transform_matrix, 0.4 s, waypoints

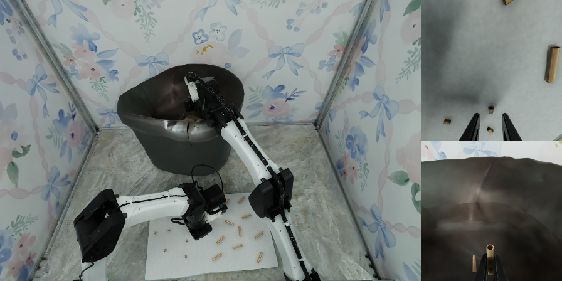R 561 23 326, 79 46 -41, 50 -86 0, 6. L 197 8 34, 0 0 -100, -85 -52 0, 25. Camera -115 -73 876, 66 3 -75, 0 -100 -4
right matrix: 0.352 0.504 0.789 0.561 0.208 -0.864 0.459 0.023 0.913 0.002 -0.409 0.326; gripper: 0.006
left matrix: 0.520 -0.854 0.002 0.197 -0.854 -0.520 0.004 0.008 -0.002 -0.004 -1.000 0.034; gripper: 0.025

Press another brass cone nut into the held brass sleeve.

right matrix: 0.349 0.503 0.791 0.561 0.204 -0.864 0.460 0.023 0.915 0.001 -0.404 0.327; gripper: 0.025
left matrix: 0.523 -0.852 0.003 0.197 -0.852 -0.523 0.000 0.007 0.002 -0.003 -1.000 0.034
